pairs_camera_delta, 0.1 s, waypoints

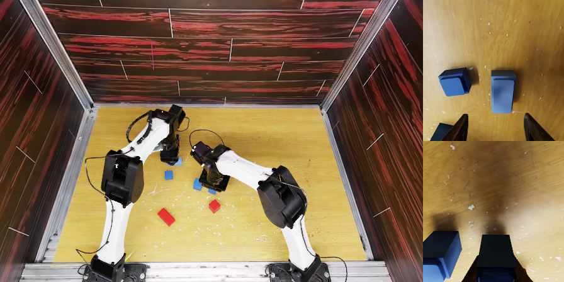R 8 182 993, -4 54 84, 94 30 -15, 31. L -159 64 1028, -3 55 83, -1 -83 55, 55. Camera 970, 3 -54 -84

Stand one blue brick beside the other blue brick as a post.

R: position x=-1 y=+5 z=+3 rotation rx=-0.6 ry=+0.3 rz=-0.6 grip=-31 | L: position x=+0 y=+1 z=+0 rotation rx=+0.0 ry=+0.2 rz=+0.1 grip=-1
